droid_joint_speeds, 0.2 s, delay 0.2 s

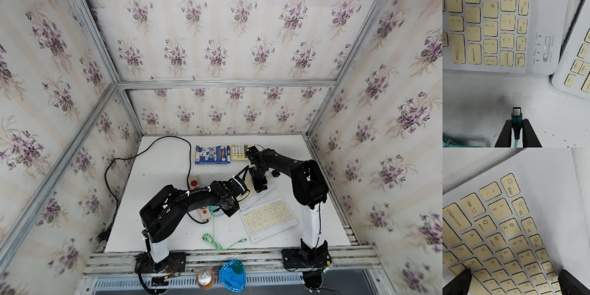R joints 24 122 87 -56 1 106, 357 -145 21, 0 -2 -100, -99 -15 0, 90. L joints -53 104 65 -37 0 -1, 217 9 38, 14 -18 -97, -80 -60 -1, 9. Camera -131 71 892, 65 -3 -76, -3 -100 1

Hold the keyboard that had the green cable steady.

[-0.01, 0.01, -0.02, 0.00, -0.03, 0.00, 0.00, -0.06, 0.23, 0.26, -0.22, 0.03, 0.06, 1.00]
